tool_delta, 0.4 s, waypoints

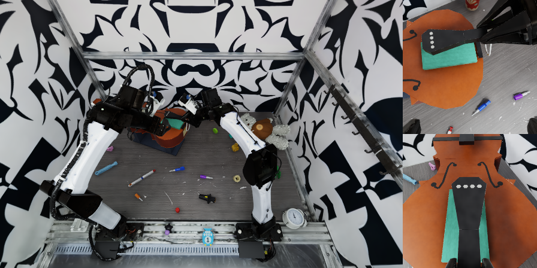R -73 624 580, -79 54 30, 36 1 93, 18. L -164 551 480, 37 76 54, 86 -6 -51, 89. Camera 897, 1 79 61, 100 -1 0

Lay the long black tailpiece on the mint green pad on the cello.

R491495510503502500482 L520508519495501509500
